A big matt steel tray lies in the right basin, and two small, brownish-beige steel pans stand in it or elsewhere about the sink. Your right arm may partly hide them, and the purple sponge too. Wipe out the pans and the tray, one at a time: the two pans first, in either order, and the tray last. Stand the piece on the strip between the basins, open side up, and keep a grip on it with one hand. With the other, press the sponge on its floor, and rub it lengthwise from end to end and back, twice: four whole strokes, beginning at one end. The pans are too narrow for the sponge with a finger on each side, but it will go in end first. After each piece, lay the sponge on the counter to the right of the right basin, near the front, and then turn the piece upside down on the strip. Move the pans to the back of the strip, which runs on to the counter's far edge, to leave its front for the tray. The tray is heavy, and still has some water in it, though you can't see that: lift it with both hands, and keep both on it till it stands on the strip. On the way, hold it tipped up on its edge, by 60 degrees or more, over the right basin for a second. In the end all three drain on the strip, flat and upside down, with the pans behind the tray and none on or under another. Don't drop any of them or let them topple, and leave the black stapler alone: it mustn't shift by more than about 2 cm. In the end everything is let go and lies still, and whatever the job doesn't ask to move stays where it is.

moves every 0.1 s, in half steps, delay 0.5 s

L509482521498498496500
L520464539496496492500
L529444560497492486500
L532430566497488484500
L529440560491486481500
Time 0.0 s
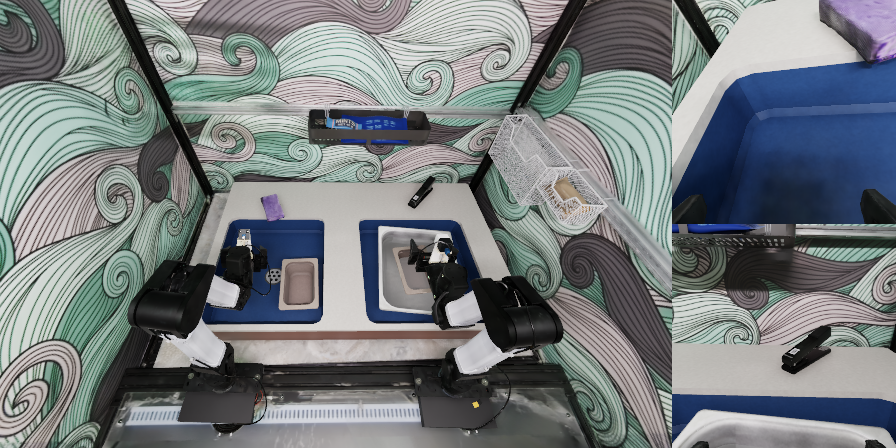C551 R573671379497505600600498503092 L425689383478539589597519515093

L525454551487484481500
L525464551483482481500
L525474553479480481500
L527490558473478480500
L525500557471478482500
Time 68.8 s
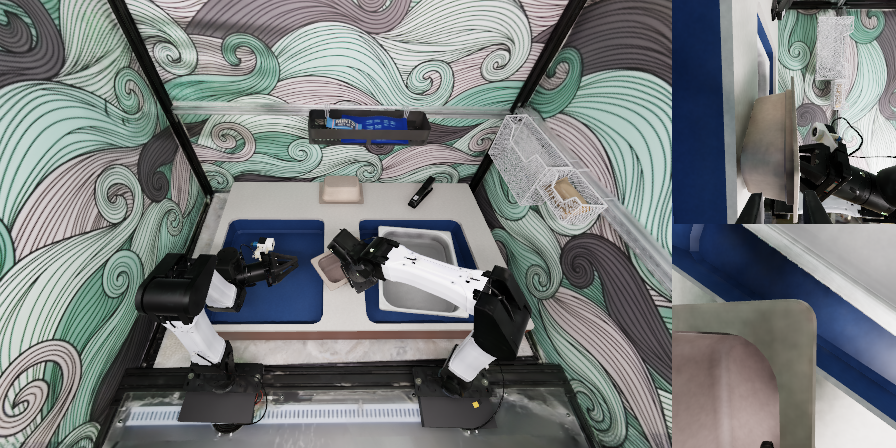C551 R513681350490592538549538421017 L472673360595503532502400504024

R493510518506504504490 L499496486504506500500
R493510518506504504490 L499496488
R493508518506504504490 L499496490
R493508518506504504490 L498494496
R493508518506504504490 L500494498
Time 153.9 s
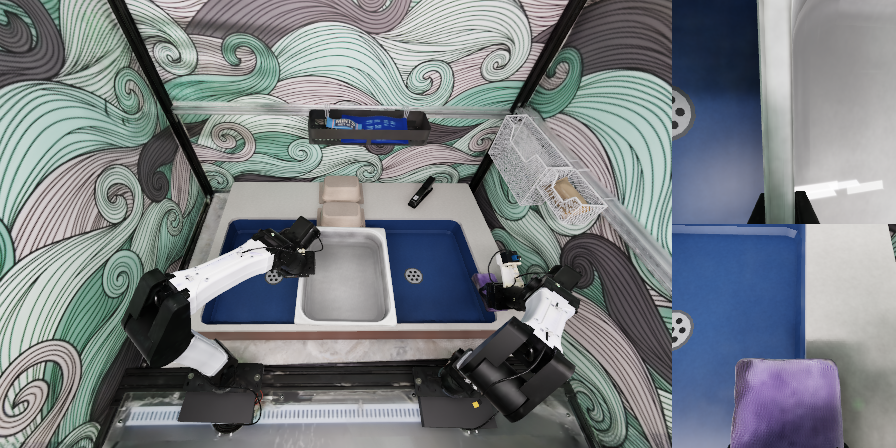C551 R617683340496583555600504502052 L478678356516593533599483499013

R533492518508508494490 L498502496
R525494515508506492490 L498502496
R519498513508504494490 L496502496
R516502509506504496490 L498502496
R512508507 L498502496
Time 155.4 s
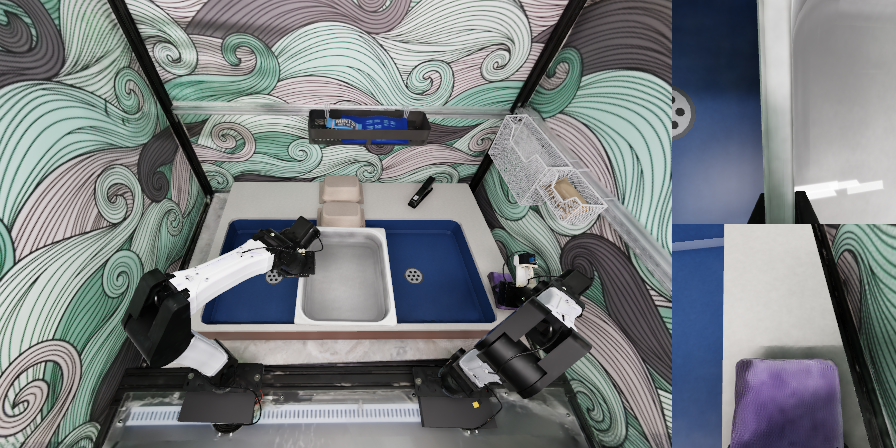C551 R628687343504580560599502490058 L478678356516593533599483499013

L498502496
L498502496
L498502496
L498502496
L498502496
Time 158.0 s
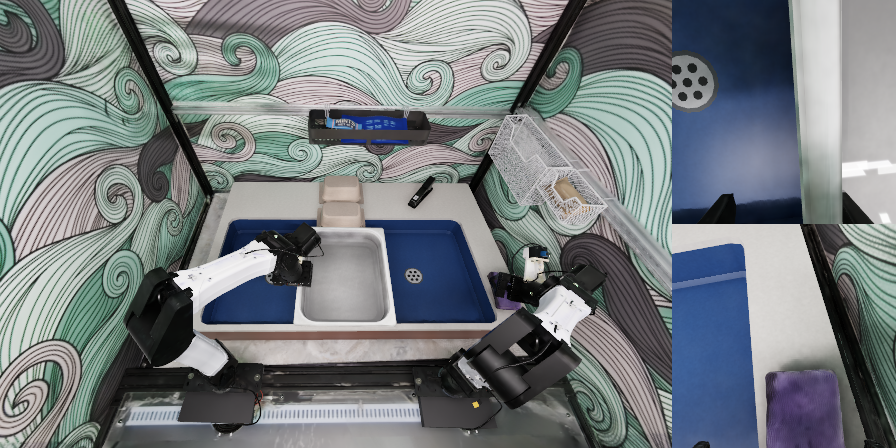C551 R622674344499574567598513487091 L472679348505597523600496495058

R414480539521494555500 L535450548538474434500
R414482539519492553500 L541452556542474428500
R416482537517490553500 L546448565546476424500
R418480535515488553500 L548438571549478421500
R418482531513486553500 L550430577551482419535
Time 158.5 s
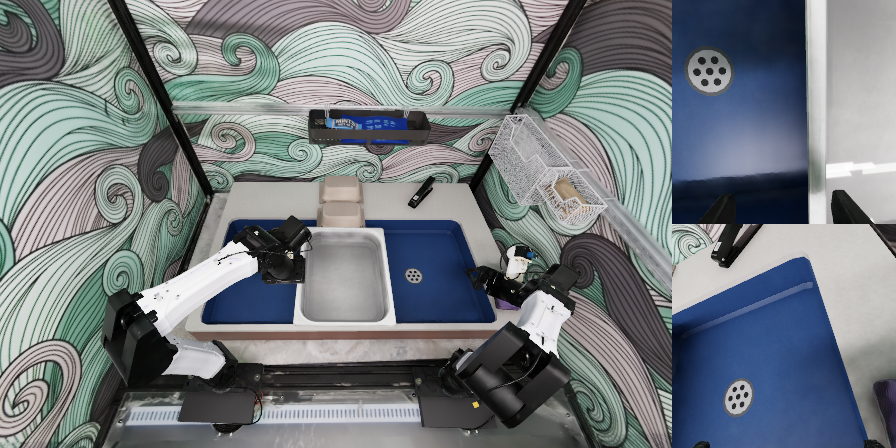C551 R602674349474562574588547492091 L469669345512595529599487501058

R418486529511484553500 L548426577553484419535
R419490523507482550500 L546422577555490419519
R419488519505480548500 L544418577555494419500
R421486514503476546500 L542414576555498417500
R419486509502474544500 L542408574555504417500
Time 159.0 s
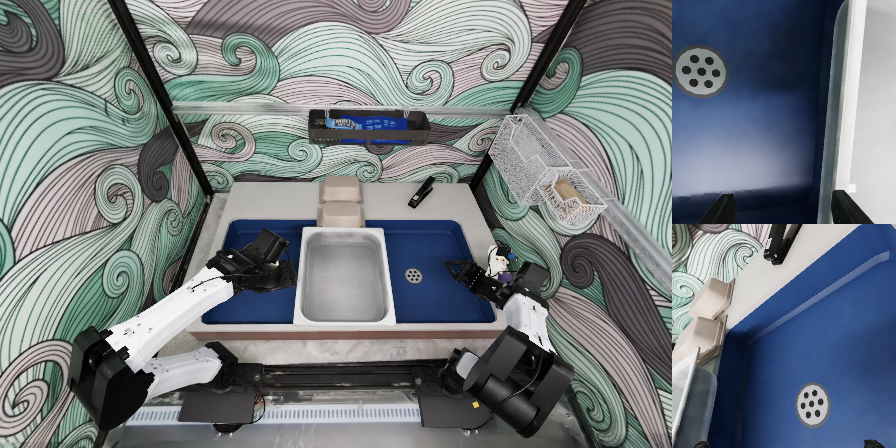C551 R585675354450545575567575500091 L465673345529586542592463512073

R420488500498470542500 L540406566553510417500
R418488493498468538500 L537406560551516419500
R419488483496466534500 L535408550547522420500
R419488475494464532500 L536410542544528422500
R424486468495462526500 L536410530540534428500
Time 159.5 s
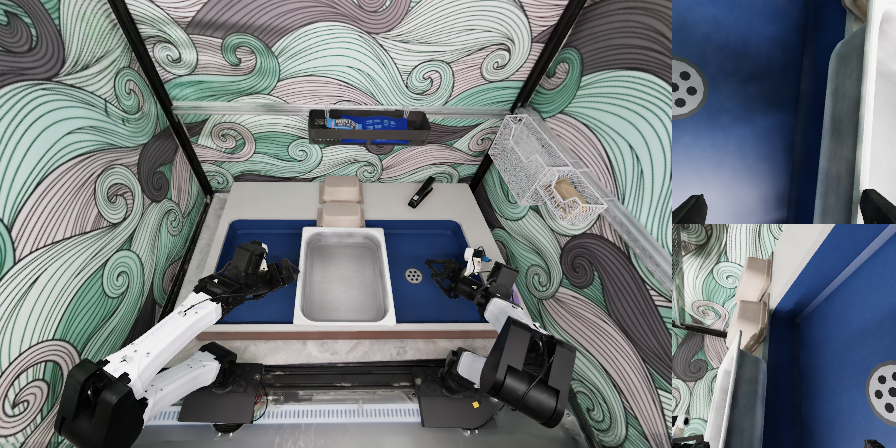C551 R567678356429527565538593502091 L464678350548569554575436515092

R432486466495464522500 L537406522538536434500
R449484473499472514500 L533398518541532446500
R471486484502484508500 L530408506537534450500
R486486495506492502500 L526420497531532454500
R494488500506498500500 L520428495528530460500
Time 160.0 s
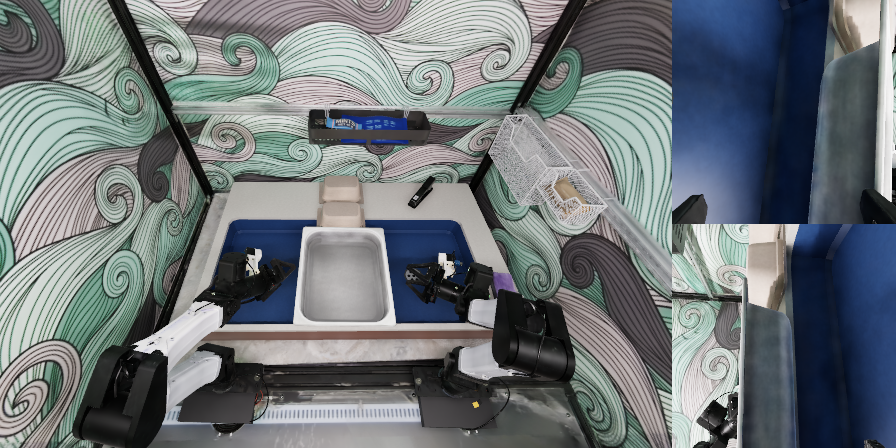C551 R551681350412514545513599496091 L463684354569548554548414515092

R494492500506498500500 L520428493528526466500
R494494500506498498500 L518426495532524472500
R496496500506498498500 L514430497531522476500
R496496500 L512438497529518478500
R498496502 L510442497527518479500
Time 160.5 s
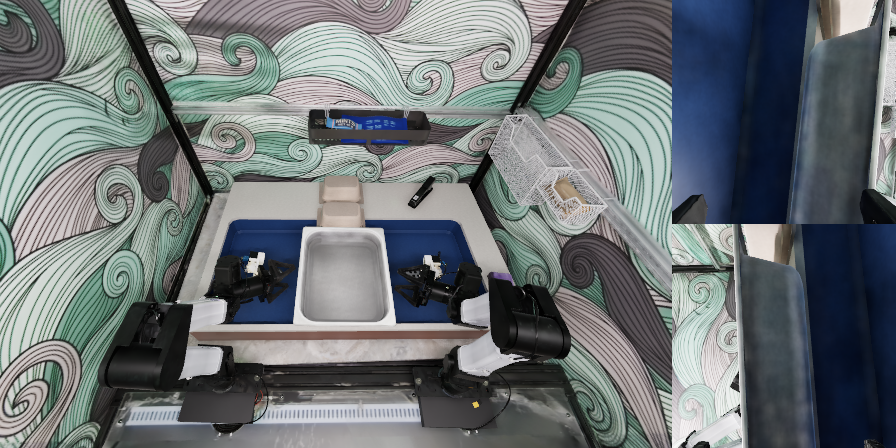C551 R545680347407509534507600493091 L466686353584531544527405516092

R500496502 L510444495527516479500
L508442496527516481500
L506440500529514484500
L506438506531512488500
L504440508533510490500
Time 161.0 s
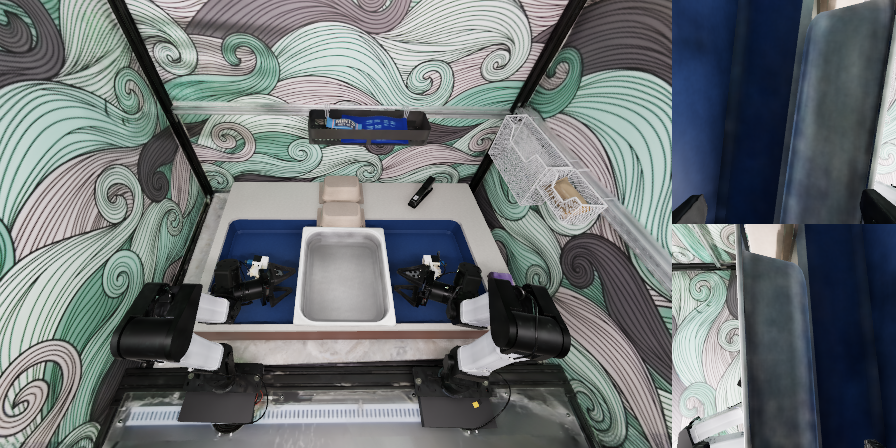C551 R544679347406508534507600494091 L468686350590523537518403517092

L503442510531510490500
L503442510531508490500
L503444510531508490500
L503448510531508492500
L501456510528506496500
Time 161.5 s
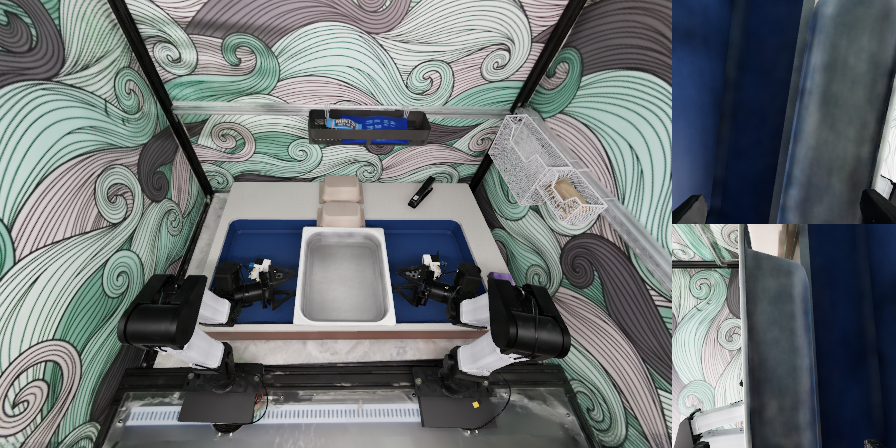C551 R544679347406508533507600496091 L469686348592520534514403518092

L501462512526504497500
L501468514524500499500
L501472514522500499500
L499478510518498501500
L500486508512498501500
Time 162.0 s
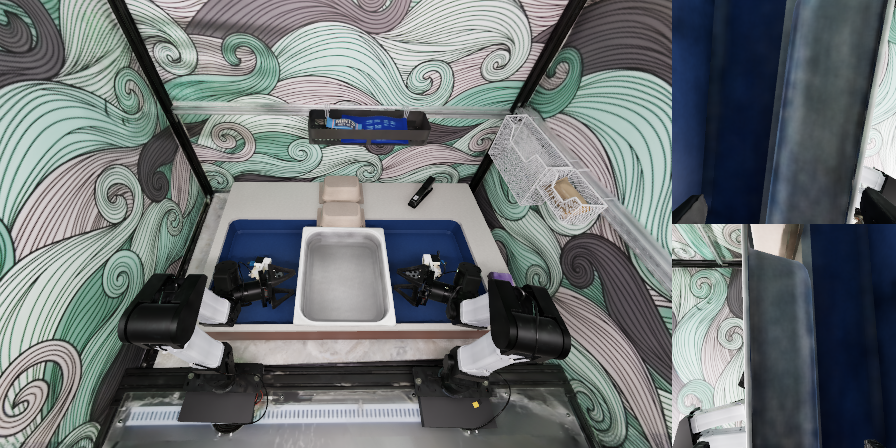C551 R544679347406508533507600496091 L470683348594515532511402515092

L500492504508498500500
L500496504
hold
hold
L500506500
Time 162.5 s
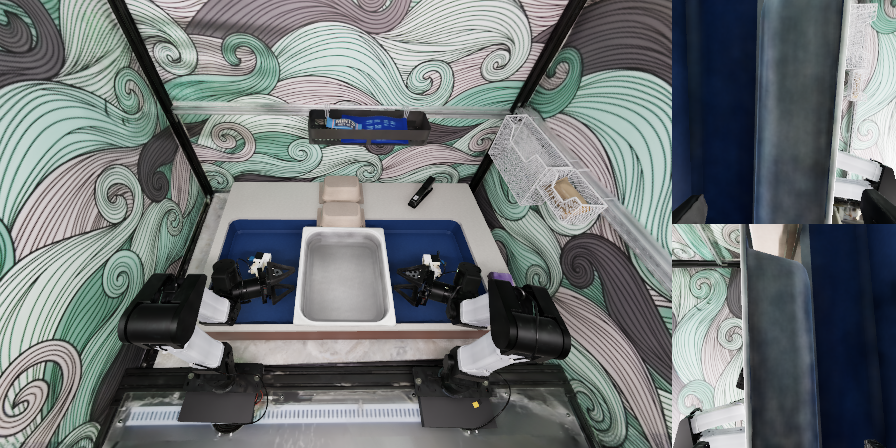C551 R544679347406508533507600496091 L470679349594511532510401506092

L500506500
L500506500
L500506498
L500506498
L500506498
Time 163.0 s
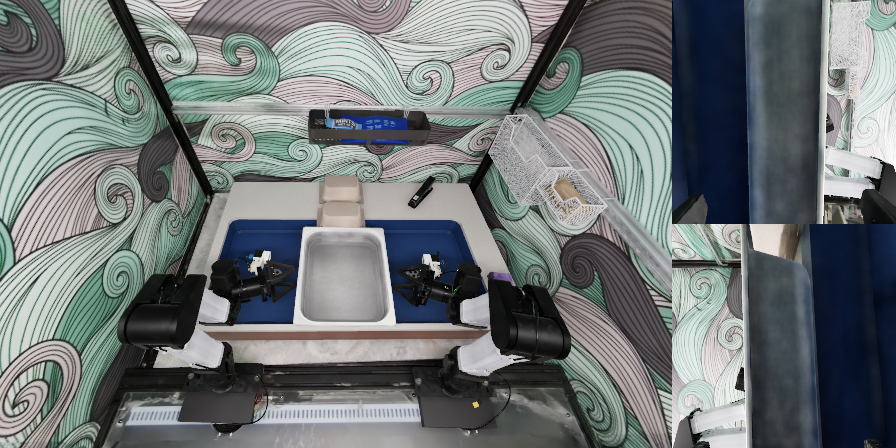C551 R544679347406508533507600496091 L470678349594510533510401503092

L500504498
hold
hold
hold
R476500503500488502500 L520502499498514498500
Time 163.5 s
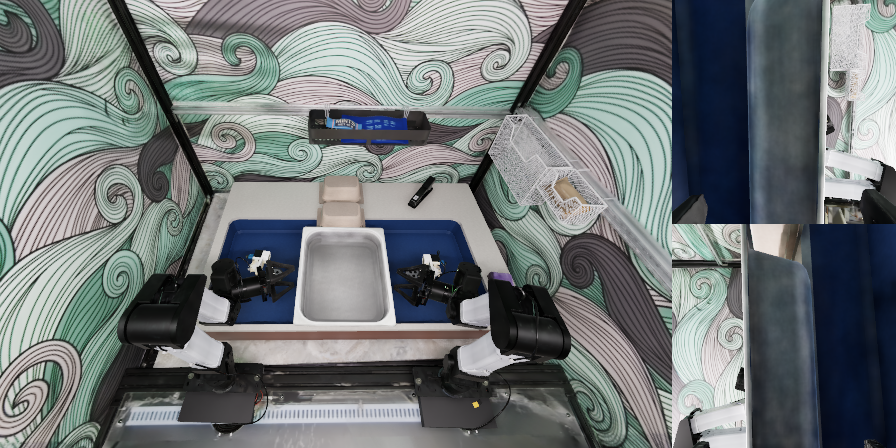C551 R544679347406508533507600496091 L469678350594511533510401503092

R452500507502474504500 L540502498498526496500
R456502506500476504500 L536500500500524494500
R454502503500474506500 L542490504506528492500
R458498500502474508500 L540484504508528492500
R460500498500474506500 L538482504508526492500
R464498496502476506500 L534484502508524494500
R470496494502478506500 L528488498506522494500
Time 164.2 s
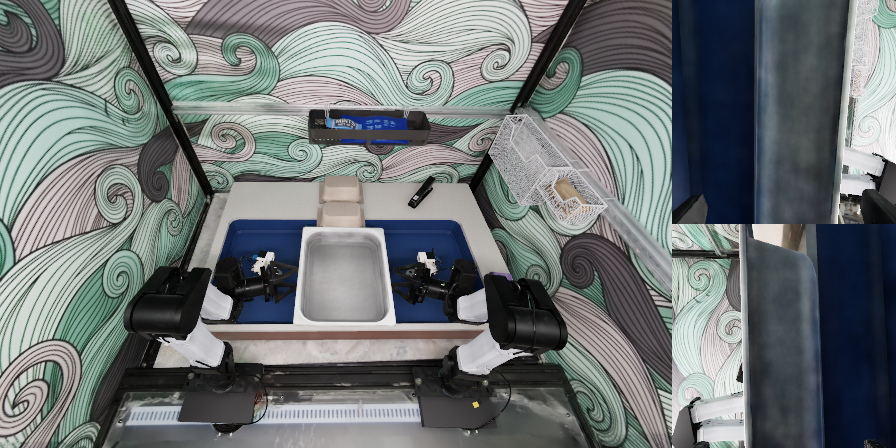C551 R539679348404508525507600497091 L474681350596511526510401507092

R470502494498480506500 L528492500504520494500
R474504493498482506500 L524492499504518494500
R478502493498484504500 L520492499504516496500
R480502493498484504500 L518490499504516496500
R478502493498484504500 L520490499504516496500
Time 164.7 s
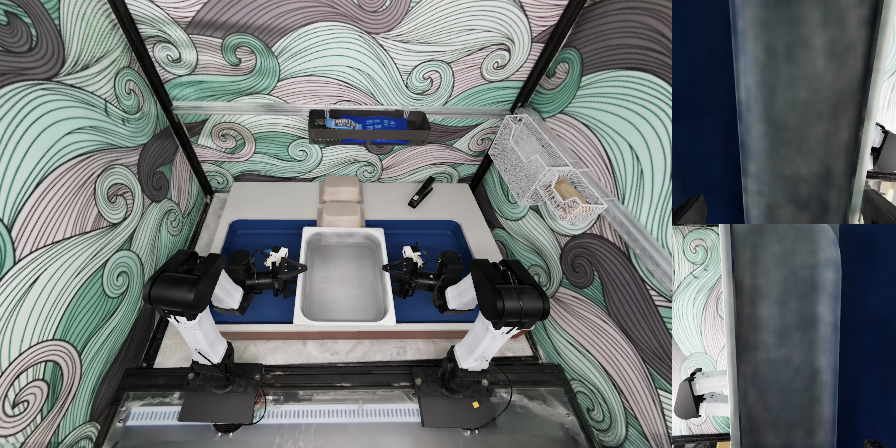C551 R532679349401505513505600500091 L480680351599508513507400504092

R478506493496484504500 L520496499502516496500
R484508491496488502500 L514496497502512498500
R490506491498492502484 L508494498502508498483
R495506490498494500483 L504494496502506498483
R497506490496494500490 L504494498502506498491
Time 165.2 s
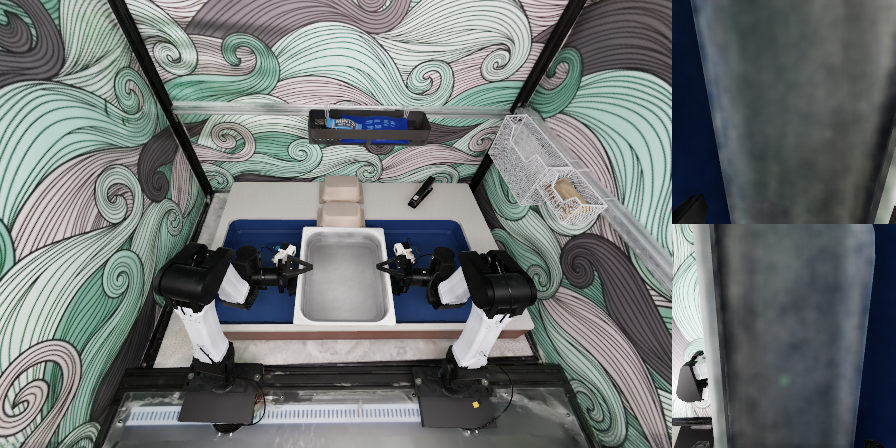C551 R528678350400502504502600501091 L484679352600505505505400502092

R497508490496494500500 L504494498502506498500
R497504490 L504494498504506498500
R496502492 L504496498
R498502494498498500460 L502498498502502500460
R498502498498500500460 L500500498500502500460
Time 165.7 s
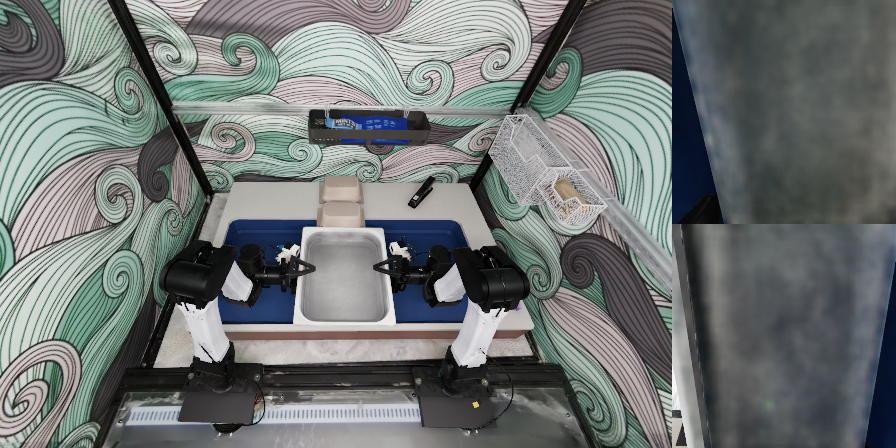C551 R527679350400502501502600500074 L486680352600505502505400502076

R500502498500500500460 L500498500502500500460
R500500498502500500460 L500496500502500498460
R500500498502500500460 L500496500502500498460
L500496500
L500494500
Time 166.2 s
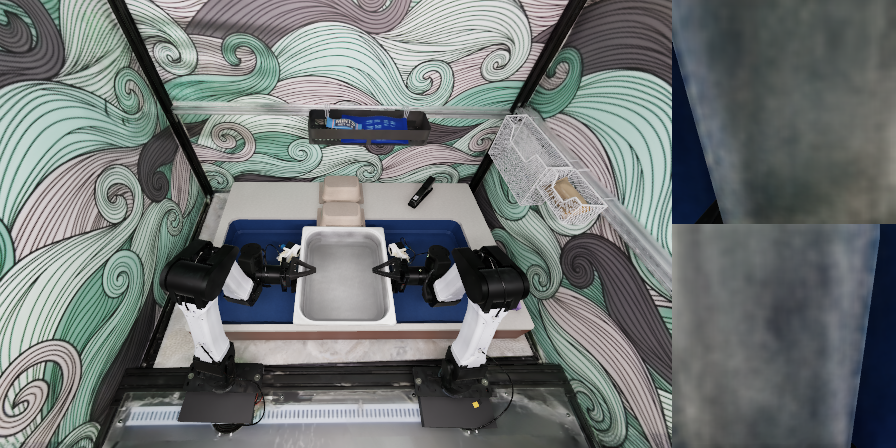C551 R526679349400502499502600498060 L486679351600505500505400502060

L500494500
L500494500
L500494500
L500494500
L500494502
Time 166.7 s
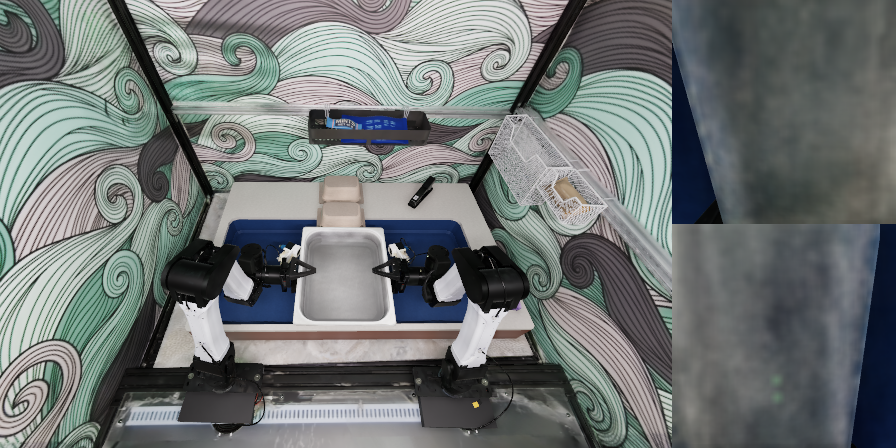C551 R526679349400502499502600498061 L486680351600504500504400502060

L500494502
L500496502
L500496504
L500496504
L500496504
L500496504
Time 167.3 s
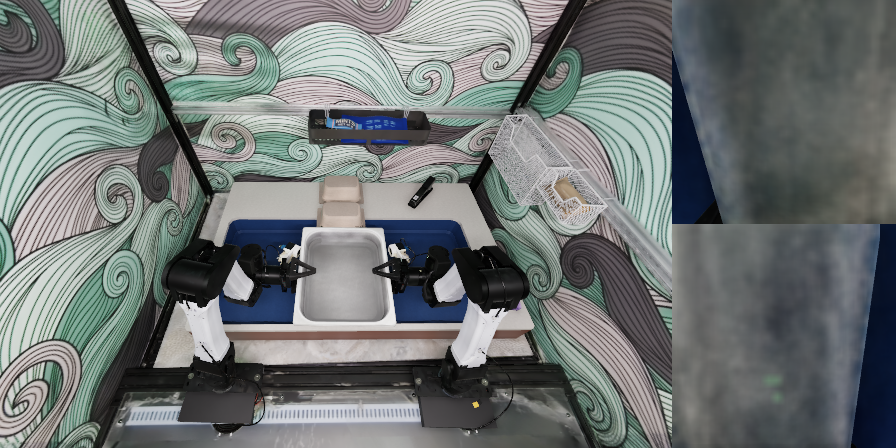C551 R526679349400502499502600498061 L486680351600504499504400502060

R500468502506500500490 L500466504508500500490
R500438500512500501490 L500434504514500501490
R500410500524500501490 L500406502524500499490
R500398500534500500490 L500394504534500500490
R500400504546500501490 L502396506548502501490
R502400506556500499490 L501398510556502499490
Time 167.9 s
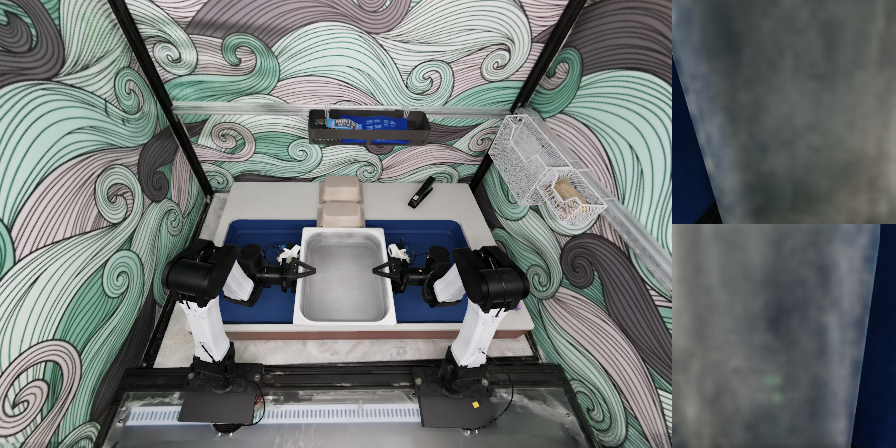C551 R526679348400502499502600498061 L486679351600504499504400502060

R500406506562498499490 L502402508562502499490
R500410502562498499490 L502406504564502500490
R500420500564498500490 L502414502564502502490
R500428498564498500490 L502422498564504502490
R500438496564498500490 L502432498564504502490
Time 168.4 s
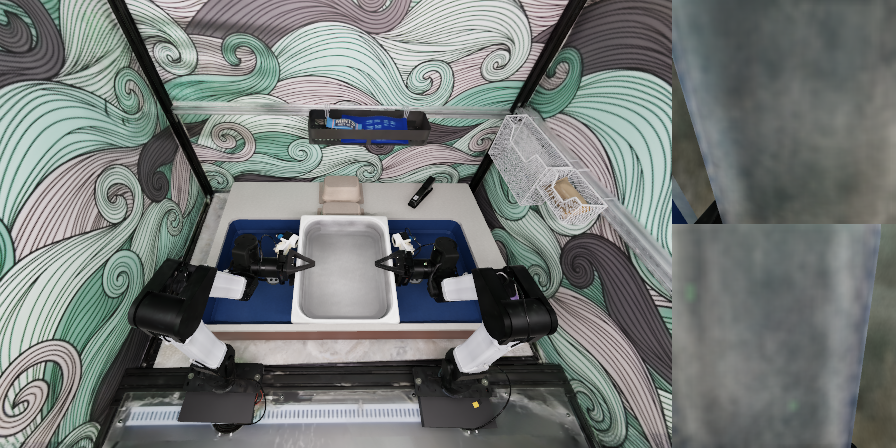C551 R526662348400501499501599516061 L486662350600504500504401485060

R500446496560498499490 L502440496562504501490
R500452494560496499490 L502446492560506501490
R500452494560496499490 L502448492560506503490
R500452494562496499490 L503448490564506502490
R500452492564496500490 L503450488566506502490
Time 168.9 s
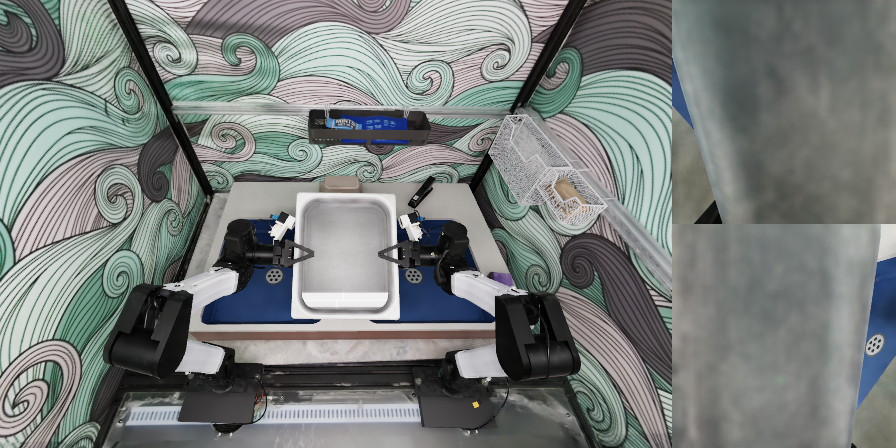C551 R526648348400502500502586552061 L486647351600503501504414449060

R501454490564496500490 L503454486566508502490
R501456490564496500490 L503456486566508502490
R501458488566496500490 L503460484568508502490
R499458488566494500490 L503464484568508502490
R499462488566494500490 L503468482568508502490
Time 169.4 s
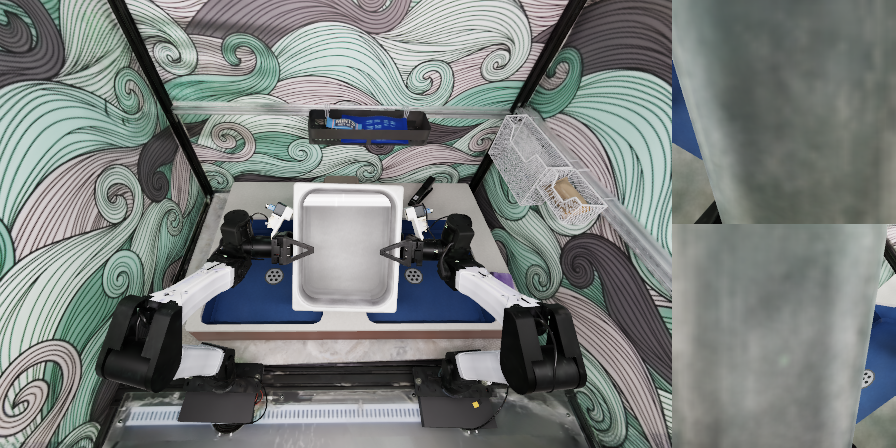C551 R526642349400503500502563578060 L486640350600504502504436423060

R499462486566494500490 L503470482568510502490
R501466484566494500490 L503476480568510502490
R501468482564492500490 L503478480568512502490
R499470482564490500490 L501482478568512502490
R499472480564490500490 L501486478568512502490
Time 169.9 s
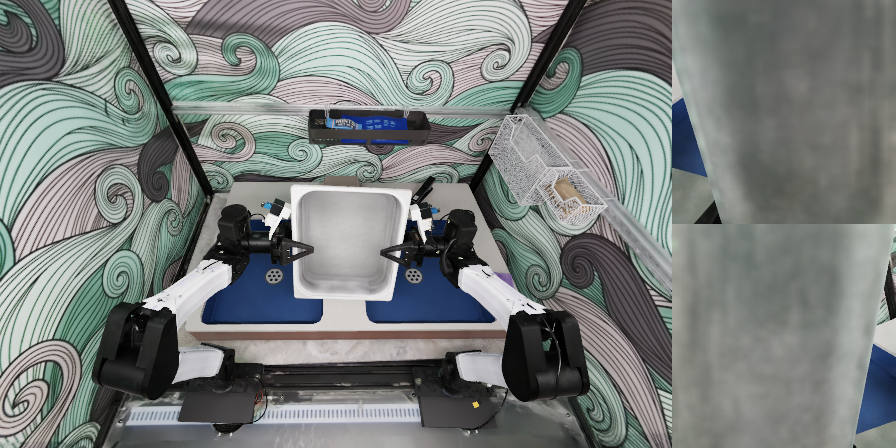C551 R526639349400504502503531595060 L486635350600504504505468405060

R499476478564488502490 L501492476568514502490
R499480474564486502490 L501496476570514502490
R500486472566484502490 L501504474570514502490
R500496470564484500490 L501514474568516504490
R500506468560482499490 L501526474566516504490
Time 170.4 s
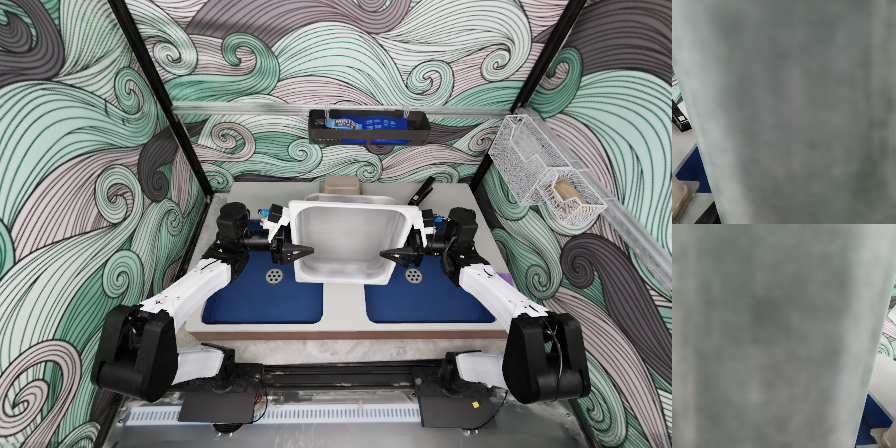C551 R526639350400505506506494600060 L487634350600504505505504400060

R500516466558480499490 L502536472564516504490
R498526462556476499490 L500544472562518505490
R498534462556476499490 L500550472562520505490
R498542462556474497490 L500556472560520507490
R498548462554476497490 L500564470558522507490
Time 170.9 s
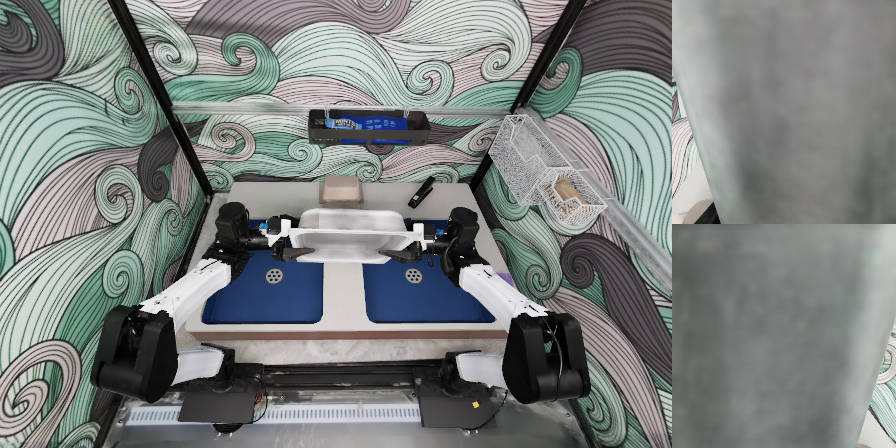C551 R527638353401505511508455589060 L487633350600503507505543410060

R498552464556476497490 L500568470558520507490
R500556466554478499490 L500574472556520507490
R500564472554480499490 L499582474554518507490
R500570472554480499490 L499588476554518507490
R500574472554482499490 L497594476554516507490
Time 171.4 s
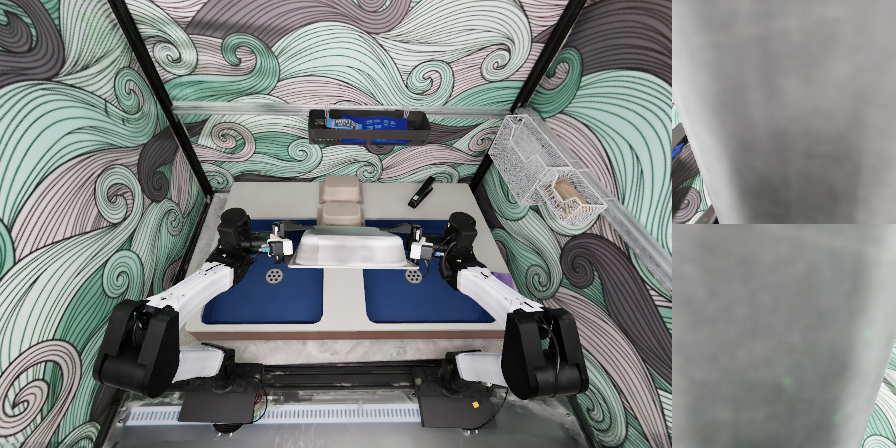C551 R526642352401504511504425566061 L487639349600502508504574433060

R502578472556482497490 L497596476554516507490
R502580472550482499490 L497600476548516507490
R502578472542482498490 L497594476542516506490
R502572470532482500490 L497588476532514506490
R500560470524482499490 L497576476522514505490
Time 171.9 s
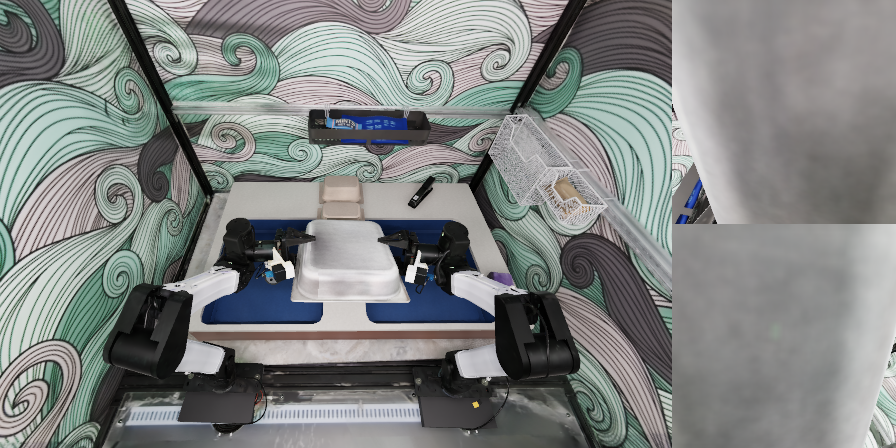C551 R526653352401503510500406535062 L487650349600502506500594465060

R500550470516482499490 L497566476516514505490
R500546468508482500490 L495562476508514506490
R500546466502482500490 L495558474502514506490
R500546466496482500490 L495558474496514508490
R500542466494482500490 L495556474492514508490
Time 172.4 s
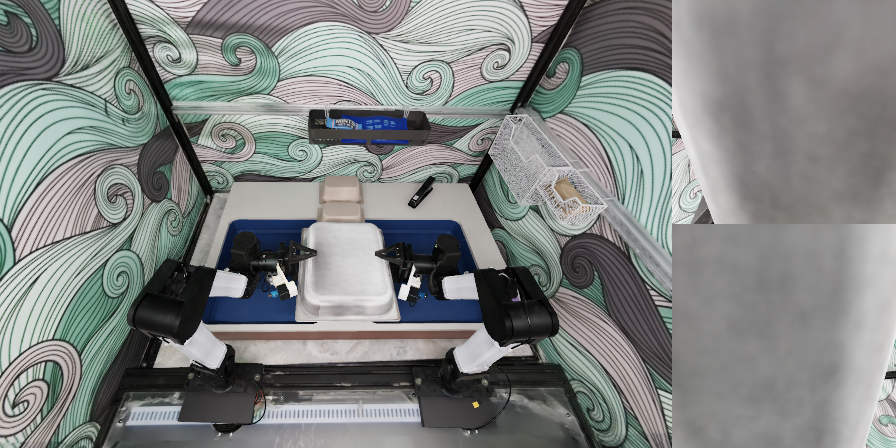C551 R526666353401503510498400507063 L488664349600502506498600493061

R500538466492482500490 L495552474490512507490
R500540464488482499490 L496554472486512507490
R500542464486484499490 L496556472484512507490
R500538466484484499490 L495552474484512507490
R500532466484484499490 L495546474482512507490
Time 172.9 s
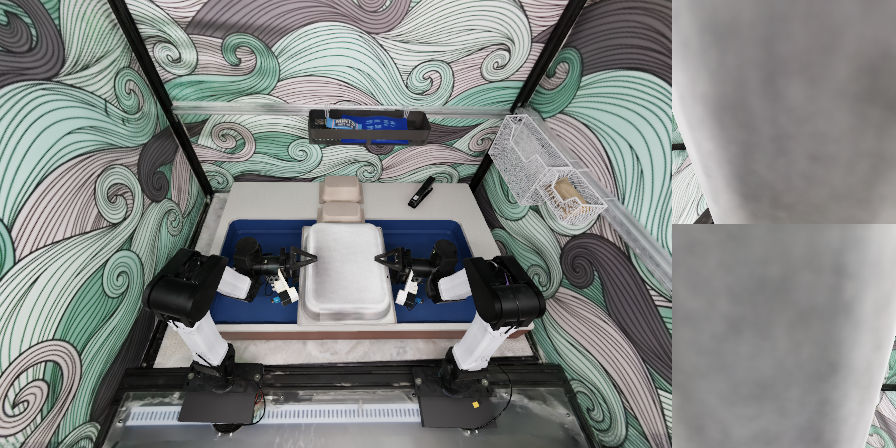C551 R526670353401502511497400495063 L488669349600502506498600505061

R500526468482482499490 L495540476482512507490
R500524468482482499490 L495540476482512507490
R500524468482482499490 L495540476482512507490
R500524468482482499490 L495540476480512507490
R500524468480484499490 L495538476480512507490
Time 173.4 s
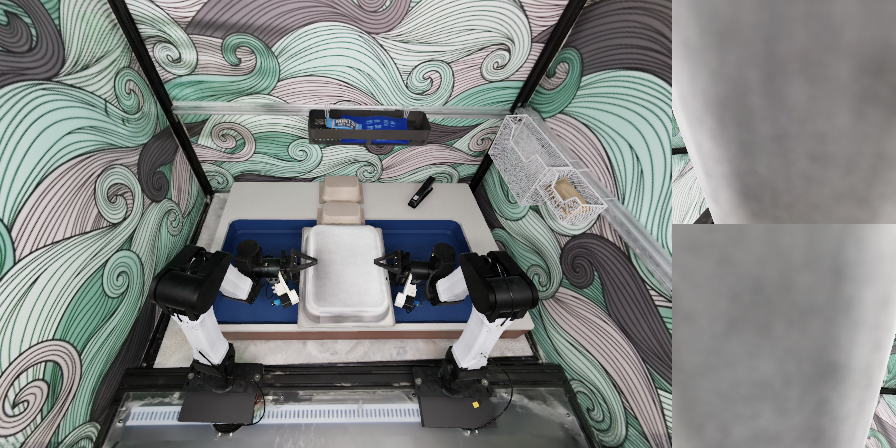C551 R526673353401502511498400493063 L488672349600502505498600507061

R500522468480484499490 L495536476478512505490
R500520470480484499490 L495532478478510505490
R502516472480484501490 L497528480478510505490
R502512472482484501490 L497524482480508505490
R501508474482486501490 L497522482480508503490
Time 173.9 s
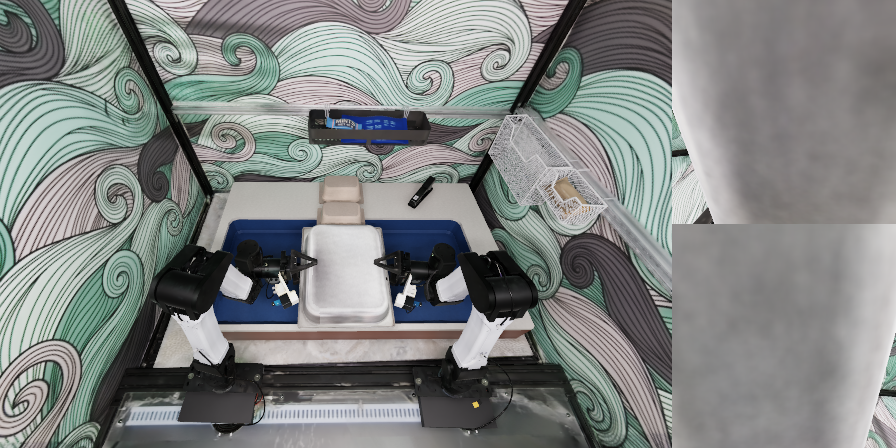C551 R526673353401502510497400491063 L488672348600502505497600509061

R501508474482486501490 L497520482482508503490
R501508474482486501490 L497520484482508503490
R501506474484486501490 L497518484482508503490
R501506474484486501490 L497518484482508503490
R501504476484486501490 L497518484482508503490
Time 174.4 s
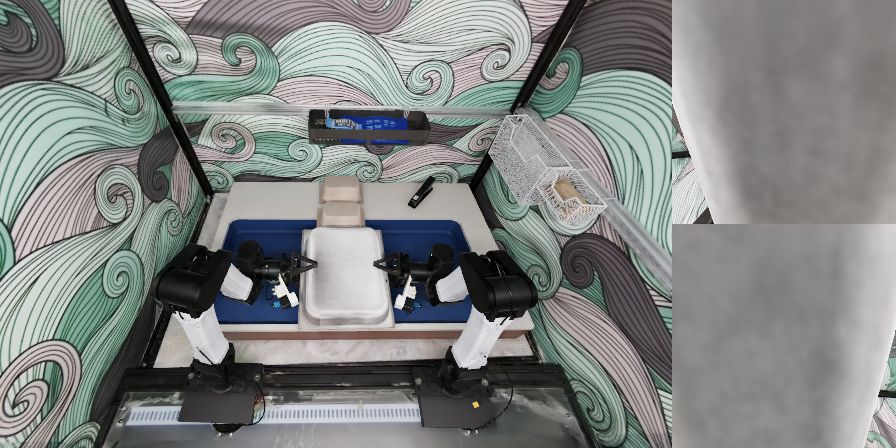C551 R526675352401503510496400493063 L488674348600503504497600508061

R501504476486486501490 L497516484484508503490
R501502476486486501490 L497516486484508503490
R501500476486486501490 L497514486486508503490
R501500476488486503490 L497514486486508503490
R501498476488486503490 L497512486488508501490
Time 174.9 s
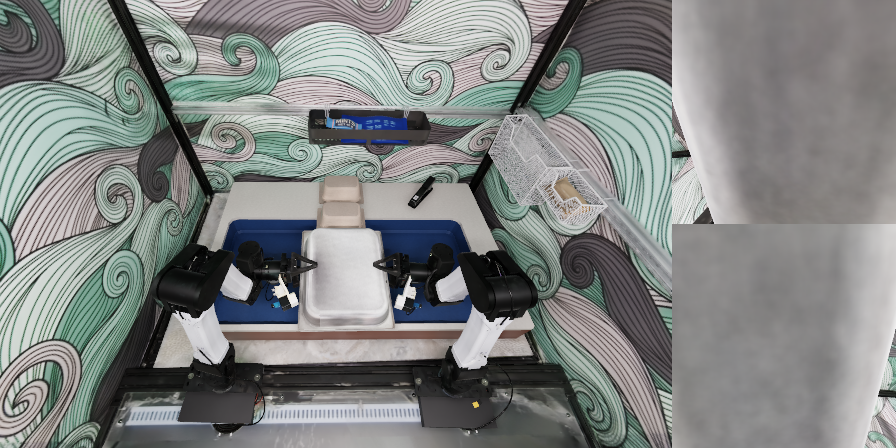C551 R526675352401503509496400494064 L488674347600503504497600506061

R501496478488486503490 L497510486488506501490
R501496478488486503490 L497510486488506501490
R501496478490488503490 L497510488488506501490
R501496478490488503490 L497510488488506501490
R501494480490488501490 L497508488488506501490
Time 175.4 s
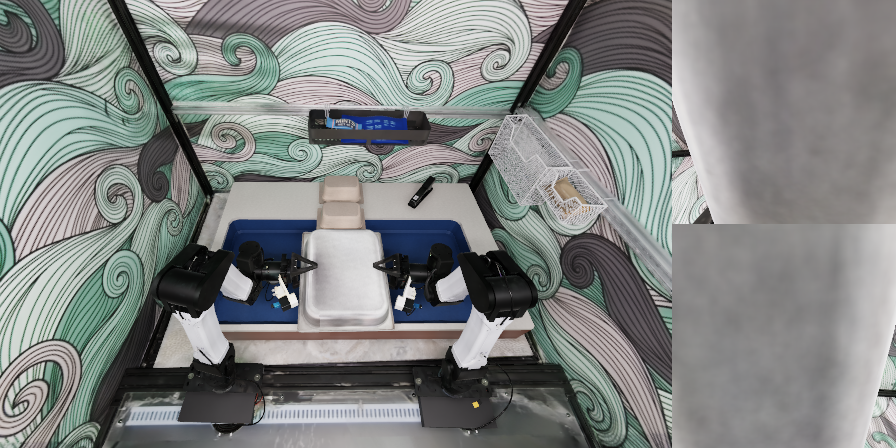C551 R526677351400504509496400496064 L487675347600504503496600505062

R501494482490488501490 L499508490488506501490
R501492482490488501490 L499508490488506501490
R501492482490488503490 L499508490488506501490
R501494482490488503490 L497508490488506501490
R501494482490488503490 L499508490488506501490
